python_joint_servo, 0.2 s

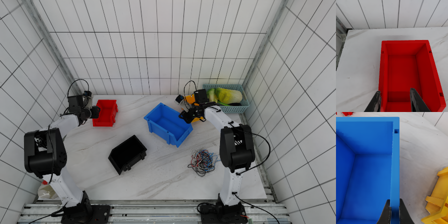R joints 10 112 87 -31 -29 -32, 466 -132 129, 38 57 -73, 80 -60 -5, 12. L joints 11 107 73 -6 8 7, 512 368 124, 75 -1 -66, -2 -100 0, 40. Camera -112 -56 878, 63 0 -78, 0 -100 0
right.servo_j([0.183, 1.960, 1.519, -0.538, -0.505, -0.558])
right.gripper.move(0.012)
left.servo_j([0.183, 1.871, 1.267, -0.113, 0.145, 0.119])
left.gripper.move(0.040)

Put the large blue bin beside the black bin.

right.servo_j([0.315, 1.980, 1.524, -0.351, -0.196, -0.184])
right.gripper.move(0.000)
left.servo_j([0.116, 1.822, 1.224, -0.089, 0.082, 0.063])
